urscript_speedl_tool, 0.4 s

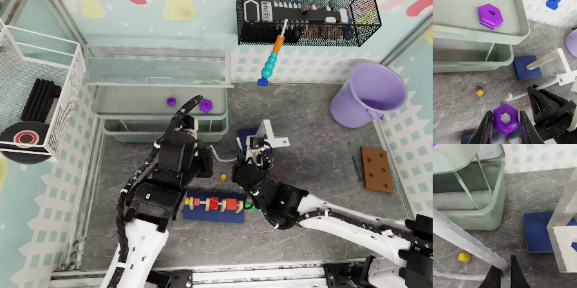R 121 630 243, -19 49 85, 98 15 14, 9. L 0 537 213, 36 67 65, 92 -37 -13, 26. Camera 750, 6 91 40, 100 -7 0

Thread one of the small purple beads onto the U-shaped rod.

speedl(in_tool([0.000, 0.000, 0.000, 0.00, 0.00, 0.00]), a=5) # right
rq_move(255) # right
speedl(in_tool([0.018, 0.006, 0.026, 0.07, -0.02, 0.06]), a=5) # left
rq_move(255) # left
